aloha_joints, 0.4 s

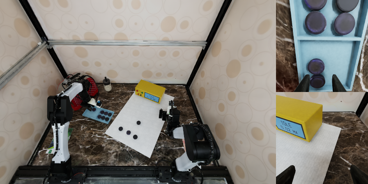R joints 2 90 23 42 6 0, 389 -310 88, 90 -8 -42, -7 -100 4, 94. L joints 0 136 114 -73 7 106, 439 278 40, -8 -12 -99, -95 29 4, 37. Camera -115 -70 845, 67 -2 -74, -1 -100 2
[-0.002, 2.367, 1.997, -1.278, 0.122, 1.855, 0.39, 0.039, 1.570, 0.402, 0.733, 0.113, 0.001, 1.00]

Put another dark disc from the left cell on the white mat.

[-0.011, 2.392, 1.994, -1.231, 0.138, 1.884, 0.38, 0.039, 1.570, 0.402, 0.733, 0.113, 0.001, 1.00]
